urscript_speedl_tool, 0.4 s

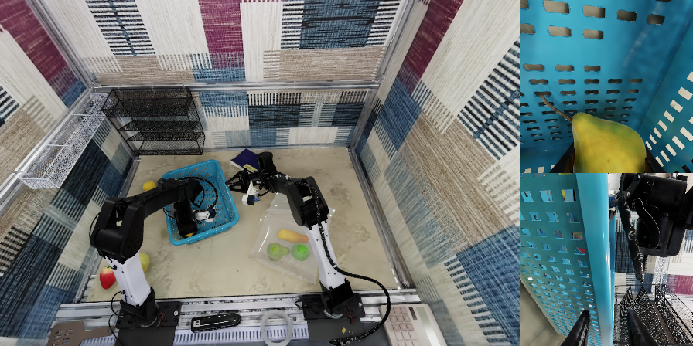R -143 777 545, -97 9 -23, -9 -100 0, 34. L -305 855 370, -9 96 -25, 46 -18 -87, 47. Camera 883, -2 79 62, 100 2 0

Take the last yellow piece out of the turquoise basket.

speedl(in_tool([0.000, 0.000, 0.000, 0.00, 0.00, 0.00]), a=5) # right
rq_move(162) # right
speedl(in_tool([-0.007, 0.005, -0.108, 0.23, 0.21, -0.01]), a=5) # left
rq_move(138) # left
